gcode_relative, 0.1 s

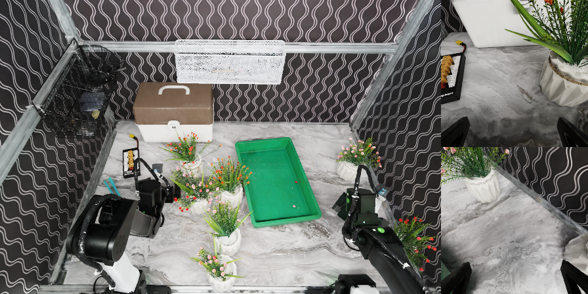R 238 -387 132, 59 -50 -64, -67 -74 -4, 98. L 382 274 64, 91 1 -42, -1 -100 -4, 99. Camera -129 61 894, 63 0 -77, 1 -100 1

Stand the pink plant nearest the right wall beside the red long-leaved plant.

T1 G91 G1 X19.0 Y-6.1 Z-4.7 A-0.9 B-0.4 C3.5 S100.0
